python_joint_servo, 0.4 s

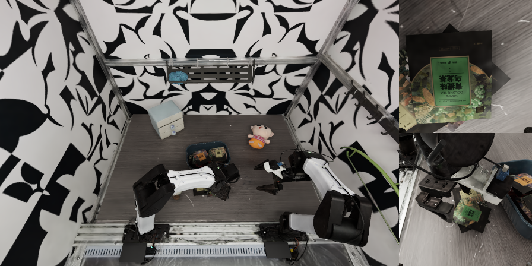R joints -13 75 48 -81 -66 -110, 183 -189 185, 7 91 -40, 100 -8 0, 86. L joints -63 106 73 -49 -8 -31, 183 -6 56, 18 -4 -98, -51 -86 -6, 86. Camera -124 71 883, 63 -1 -78, -1 -100 0
right.servo_j([-0.225, 1.306, 0.840, -1.419, -1.143, -1.918])
right.gripper.move(0.086)
left.servo_j([-1.102, 1.849, 1.272, -0.857, -0.133, -0.547])
left.gripper.move(0.086)

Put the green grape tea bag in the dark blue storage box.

right.gripper.move(0.088)
left.servo_j([-1.092, 1.886, 1.275, -0.857, -0.160, -0.564])
left.gripper.move(0.088)
